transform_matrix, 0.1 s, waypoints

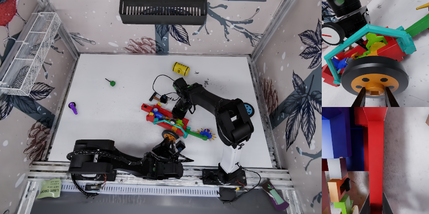R 293 -74 32, -8 31 -95, 89 -41 -21, 12. L 150 -42 63, 88 -24 -40, -45 -70 -55, 25. Camera -100 -22 908, 45 3 -89, 4 -100 -1
right matrix: 0.447 0.891 -0.080 0.293 0.862 -0.405 0.306 -0.074 0.240 -0.206 -0.949 0.032; gripper: 0.012
left matrix: 0.150 -0.446 0.882 0.150 -0.667 -0.705 -0.243 -0.042 0.730 -0.552 -0.403 0.063; gripper: 0.025

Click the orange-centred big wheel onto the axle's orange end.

right matrix: 0.442 0.889 -0.119 0.279 0.866 -0.389 0.313 -0.070 0.232 -0.242 -0.942 0.030; gripper: 0.000
left matrix: 0.148 -0.440 0.886 0.164 -0.665 -0.707 -0.240 -0.046 0.732 -0.554 -0.397 0.059; gripper: 0.000
